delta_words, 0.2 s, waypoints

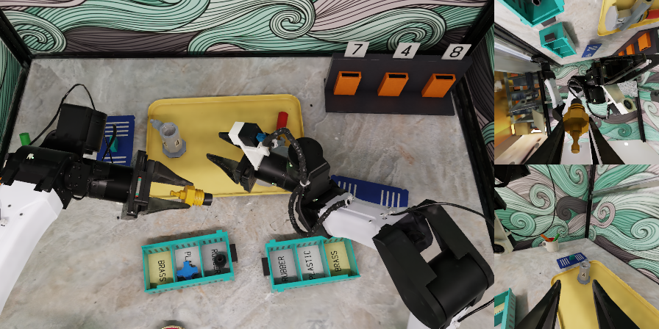R -52 713 375, -90 7 43, 43 -3 90, 46. L -99 638 248, 91 42 -2, 10 -16 98, 33. Camera 901, 0 90 43, 100 0 0

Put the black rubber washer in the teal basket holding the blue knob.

R right 28 up 37 near 30 tipaway 3 ccw 5 tipleft 1 close 1 L tipaway 0 close 33
